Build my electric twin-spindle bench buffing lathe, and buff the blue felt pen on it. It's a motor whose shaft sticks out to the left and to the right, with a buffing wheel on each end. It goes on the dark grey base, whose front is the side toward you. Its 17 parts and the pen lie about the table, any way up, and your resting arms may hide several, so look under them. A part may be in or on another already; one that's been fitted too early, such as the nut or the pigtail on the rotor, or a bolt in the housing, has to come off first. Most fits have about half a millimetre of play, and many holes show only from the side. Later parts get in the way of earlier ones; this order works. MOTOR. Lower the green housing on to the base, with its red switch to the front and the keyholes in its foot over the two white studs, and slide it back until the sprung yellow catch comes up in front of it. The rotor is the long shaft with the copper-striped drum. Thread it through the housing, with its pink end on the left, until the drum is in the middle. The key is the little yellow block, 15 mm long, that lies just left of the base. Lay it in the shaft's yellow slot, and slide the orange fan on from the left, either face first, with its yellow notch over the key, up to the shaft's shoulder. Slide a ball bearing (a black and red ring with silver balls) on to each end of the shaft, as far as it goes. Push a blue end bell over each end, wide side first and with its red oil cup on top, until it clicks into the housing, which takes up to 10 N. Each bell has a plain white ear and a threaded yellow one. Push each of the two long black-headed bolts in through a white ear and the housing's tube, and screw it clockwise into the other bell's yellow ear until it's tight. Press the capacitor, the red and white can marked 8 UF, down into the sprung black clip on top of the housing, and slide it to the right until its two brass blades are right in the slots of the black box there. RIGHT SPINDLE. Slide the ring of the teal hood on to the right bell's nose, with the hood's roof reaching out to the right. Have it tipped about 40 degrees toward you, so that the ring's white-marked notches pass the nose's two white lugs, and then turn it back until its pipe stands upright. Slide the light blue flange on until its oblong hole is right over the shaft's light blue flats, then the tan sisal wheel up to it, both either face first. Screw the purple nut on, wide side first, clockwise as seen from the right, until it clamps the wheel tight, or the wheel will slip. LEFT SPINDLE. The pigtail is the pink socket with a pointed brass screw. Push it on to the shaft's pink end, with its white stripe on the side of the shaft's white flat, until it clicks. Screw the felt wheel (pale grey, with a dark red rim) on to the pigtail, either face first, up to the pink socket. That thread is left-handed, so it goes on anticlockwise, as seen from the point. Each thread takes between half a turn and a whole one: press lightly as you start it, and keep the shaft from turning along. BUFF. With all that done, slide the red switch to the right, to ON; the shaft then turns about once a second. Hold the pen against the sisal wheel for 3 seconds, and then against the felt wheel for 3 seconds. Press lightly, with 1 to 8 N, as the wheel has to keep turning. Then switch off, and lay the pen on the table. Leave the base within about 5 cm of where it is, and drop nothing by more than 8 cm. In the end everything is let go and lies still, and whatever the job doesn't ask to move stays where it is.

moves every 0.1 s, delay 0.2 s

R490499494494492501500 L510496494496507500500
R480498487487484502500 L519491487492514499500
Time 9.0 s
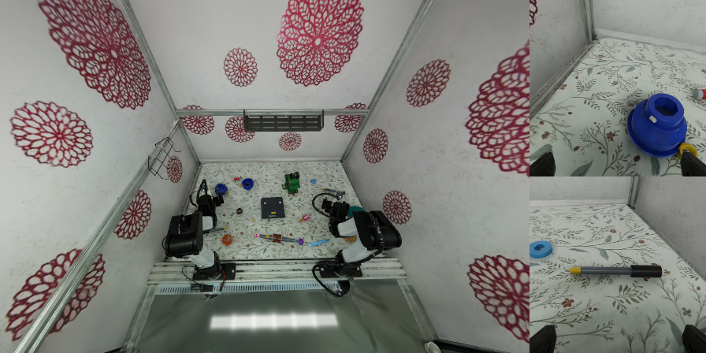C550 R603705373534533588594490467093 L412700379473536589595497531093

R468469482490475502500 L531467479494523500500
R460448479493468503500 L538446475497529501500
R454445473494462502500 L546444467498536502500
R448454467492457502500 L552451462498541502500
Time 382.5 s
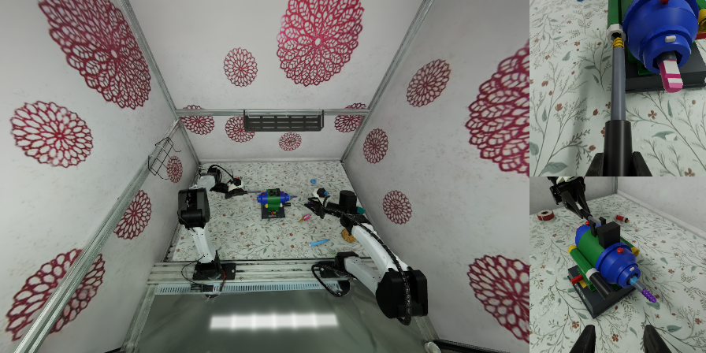C550 R550675351422536551555500584035 L462696379582556514505517402020

L503501500500498500490
L507500500499497499490
L511501499
L512502497498498499490
L514504495
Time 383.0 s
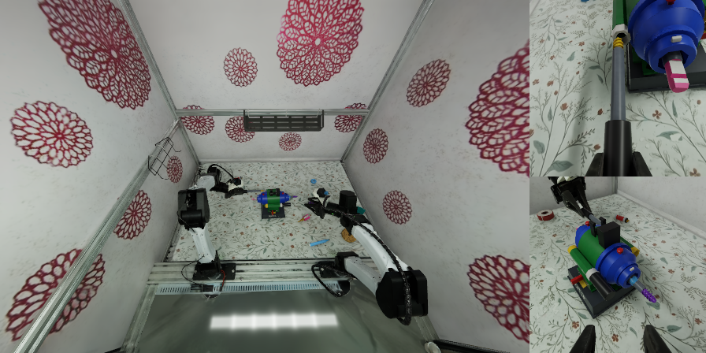C550 R550675351422536551555500584035 L462695381581556517507519402020

L514505494
L513505494
L513505495
L513504496
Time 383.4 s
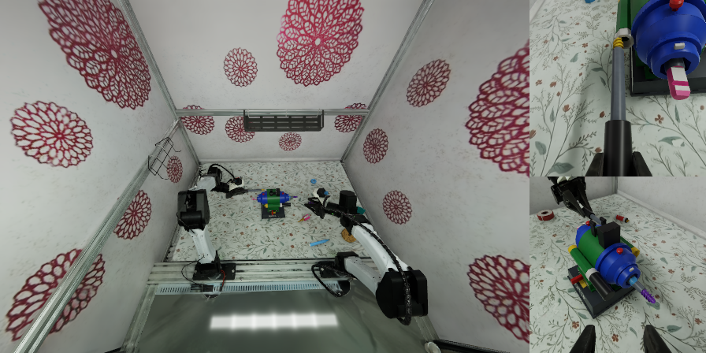C550 R550675351422536551555500584035 L463695381581555518509518402020

L513504496
L513504496
L513504496
L512504496499503501490
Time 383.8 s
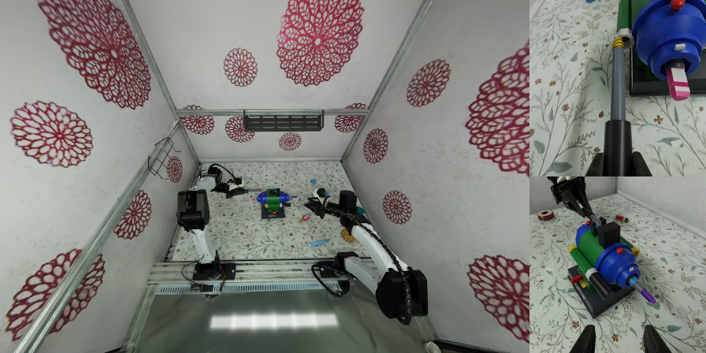C550 R550675351422536551555500584035 L463695381581555518510517402020

L512504496499503501490
L512504496500503501490
L512504496500503501490
L512504496499503501490
L512504496499503501490
L512504496499503501490
L507504496500504500490
L502504495500505499490
L498505497499505499490
L495505498498504499490
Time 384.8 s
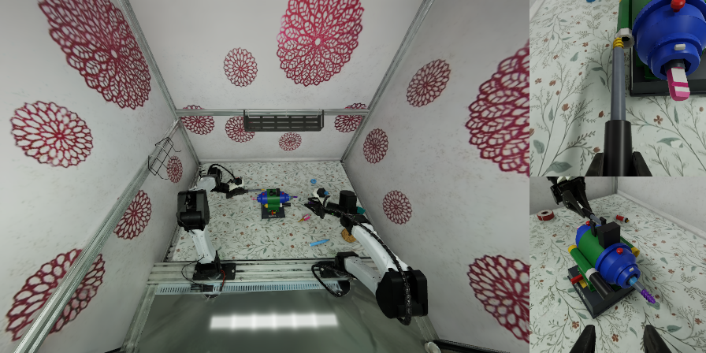C550 R550675351422536551555500584035 L463695381581555518509518402020

L495507497496502498490
L497510496495501498490
L497511496494501498490
L497511497494500499490
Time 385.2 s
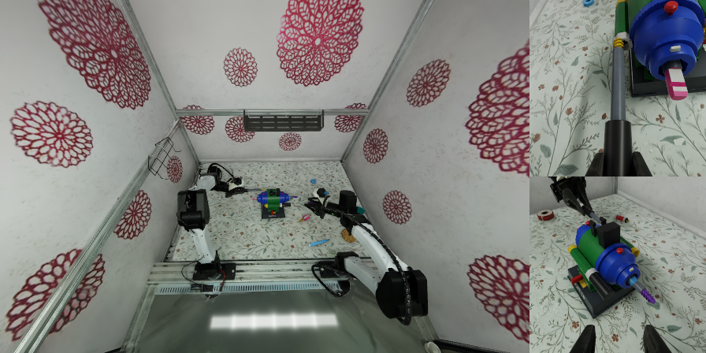C550 R550675351422536551555500584035 L464693381582555517506521402020

L496511497495500499490
L496511498495500499490
L496510498496500500490
L497508499497500501490
